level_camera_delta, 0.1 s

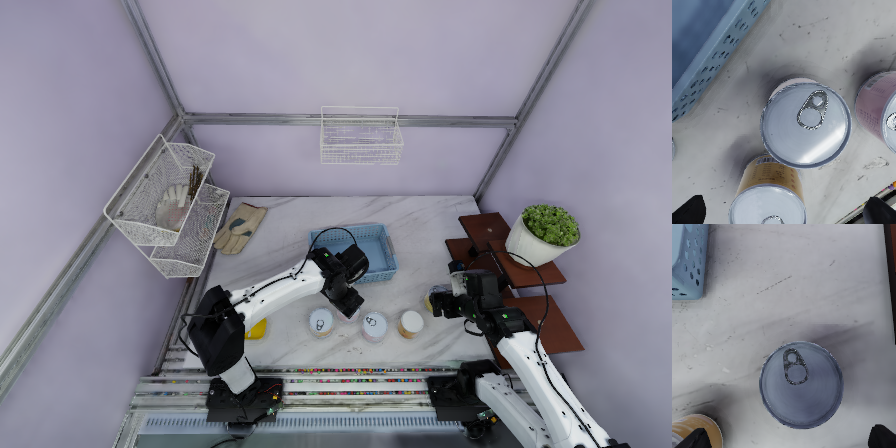R 338 764 349, -8 80 60, 99 -1 14, 86. L 20 762 342, 13 98 15, 74 0 -68, 87. Camera 892, 1 77 63, 100 -1 0

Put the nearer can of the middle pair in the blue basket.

R499503498499500500501 L508504494501505499501
